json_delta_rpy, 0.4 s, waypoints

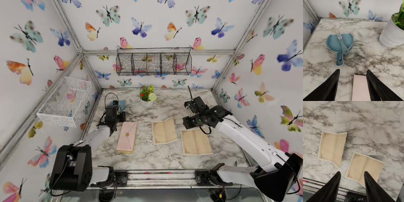R 268 -171 190, 36 10 -93, 27 -96 1, 52. L 383 290 114, 76 2 -65, 2 -100 0, 58. Camera -52 60 796, 63 0 -77, -1 -100 0

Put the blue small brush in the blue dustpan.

{"right": {"position": {"x": 0.5, "y": -0.1, "z": 0.1}, "rotation": {"roll": 0.0, "pitch": 0.2, "yaw": -0.4}}, "left": {"position": {"x": 2.0, "y": -0.5, "z": 2.6}, "rotation": {"roll": 0.4, "pitch": -0.9, "yaw": -0.5}}}
